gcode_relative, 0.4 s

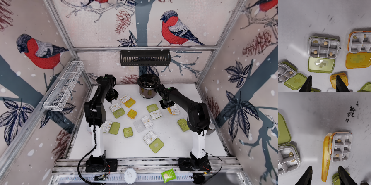R 405 -183 88, 21 -26 -94, 19 -93 30, 42. L 446 269 121, 4 -1 -100, 65 -76 3, 36. Camera -118 50 887, 65 0 -76, -1 -100 -1

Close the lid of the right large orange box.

T1 G91 G1 X1.0 Y-12.0 Z-6.2 A-0.5 B0.7 C-1.5 S41.5
T2 G91 G1 X0.0 Y0.0 Z0.0 A0.0 B0.0 C0.0 S35.6
